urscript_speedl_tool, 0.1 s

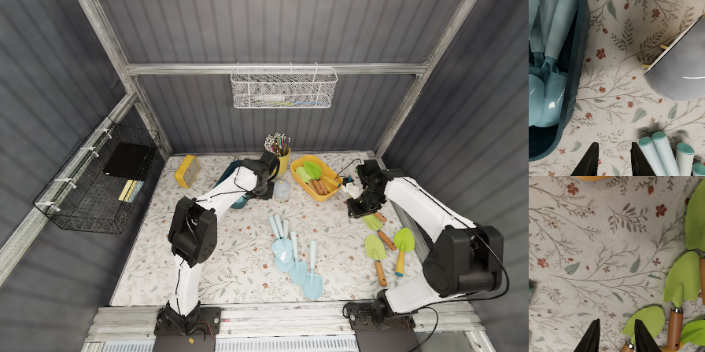R 336 684 368, -2 99 10, 96 -1 29, 34. L -19 691 458, 4 96 29, 99 1 -16, 31. Camera 799, -1 78 63, 100 1 0

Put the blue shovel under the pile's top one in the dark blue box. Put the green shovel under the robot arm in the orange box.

speedl(in_tool([-0.147, 0.022, -0.024, -0.01, 0.01, 0.28]), a=5) # right
rq_move(161) # right
speedl(in_tool([-0.089, 0.066, -0.030, 0.09, -0.03, -0.22]), a=5) # left
rq_move(167) # left
